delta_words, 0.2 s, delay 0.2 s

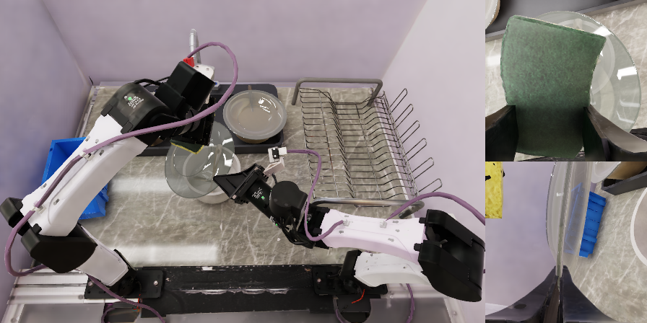R -40 622 329, -70 4 71, 34 90 28, 4. L -104 535 405, 7 74 67, 98 9 -19, 53. Camera 860, 2 86 52, 100 -2 0

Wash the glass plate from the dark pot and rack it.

R up 7 near 5 tipnear 8 ccw 2 tipleft 11 close 4 L right 10 ccw 3 tipleft 1 close 22
